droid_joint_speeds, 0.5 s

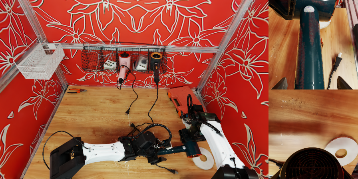R joints -3 79 66 -73 3 -11, 236 -324 140, 6 -5 -100, 13 -99 6, 73. L joints -67 106 66 3 12 11, 173 -176 120, 12 -80 -59, -99 -13 -2, 69. Camera -81 -18 876, 68 0 -73, 3 -100 2

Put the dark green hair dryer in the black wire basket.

[-0.01, 0.00, 0.01, 0.00, 0.00, -0.01, 0.67, 0.00, 0.01, 0.01, -0.01, 0.01, 0.01, 0.71]
